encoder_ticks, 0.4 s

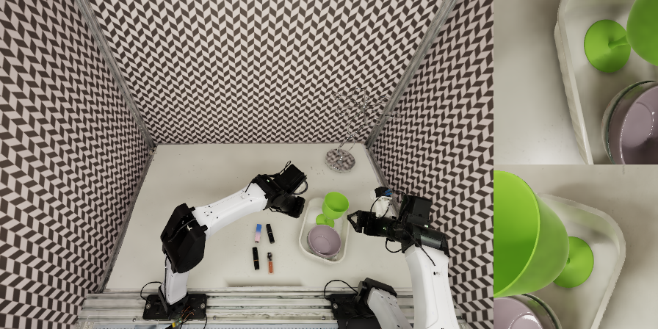R joints -21 48 44 -54 -27 -9, 228 -309 169, 61 25 -75, 2 -95 -30, 74. L joints -54 111 97 -45 8 -26, 270 -103 159, 18 -49 -85, -54 -77 33, 26. Camera -110 59 876, 63 1 -77, 0 -100 -2
1807,2591,2554,1438,1738,1951,74,1431,3307,3150,1532,2143,1756,26

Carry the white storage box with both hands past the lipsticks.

1862,2637,2559,1391,1858,2097,43,1394,3420,3270,1460,2067,1658,26
